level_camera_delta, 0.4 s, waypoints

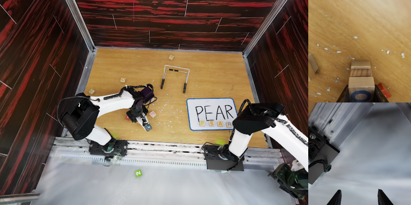R 490 714 17, 0 100 0, 62 0 -78, 50. L -91 839 340, -1 100 1, -81 0 -59, 28. Camera 889, 0 89 46, 100 0 0

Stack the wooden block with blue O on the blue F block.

R500500500500500500501 L499501499500500500523
